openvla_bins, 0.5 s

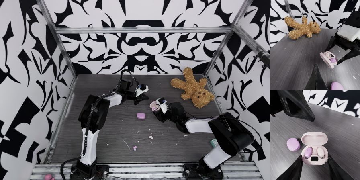R 150 133 924, -55 -18 81, 77 -49 41, 58. L 83 55 929, 93 16 33, 9 77 -63, 0. Camera 879, 1 -62 -78

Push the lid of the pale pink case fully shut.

128 128 128 129 128 128 139 128 128 128 128 128 128 0
